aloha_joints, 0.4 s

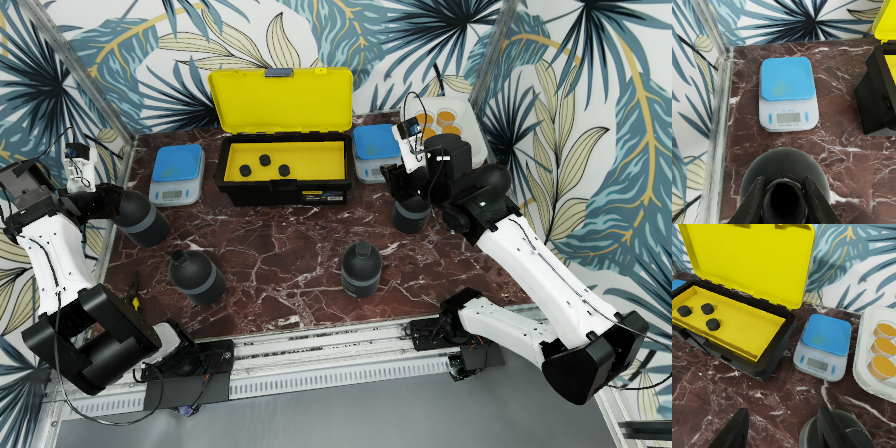R joints 23 50 51 -29 3 0, 289 -188 278, 82 32 -47, 37 -93 1, 46. L joints 34 69 61 -38 29 26, 323 424 233, 77 -6 -64, -7 -100 1, 24. Camera -181 -28 852, 51 -4 -86, -10 -99 -2
[0.595, 1.211, 1.072, -0.658, 0.513, 0.453, 0.27, 0.403, 0.868, 0.896, -0.500, 0.044, 0.004, 0.51]

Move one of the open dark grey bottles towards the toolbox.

[0.383, 1.081, 0.973, -0.621, 0.310, 0.253, 0.04, 0.403, 0.868, 0.896, -0.500, 0.044, 0.004, 0.52]
